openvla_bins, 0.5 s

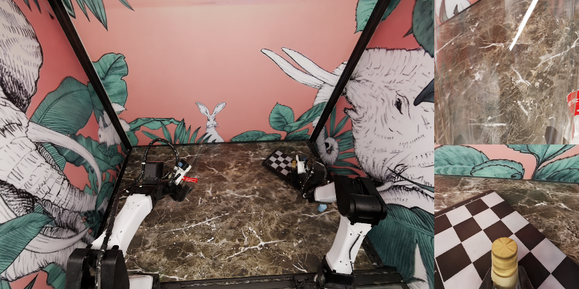R 404 128 985, -10 -36 93, 99 -11 6, 21. L -138 167 792, 47 6 88, 75 49 -44, 73. Camera 850, 0 -70 -72

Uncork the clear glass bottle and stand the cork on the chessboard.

129 137 137 128 128 129 36 130 128 140 159 137 78 84
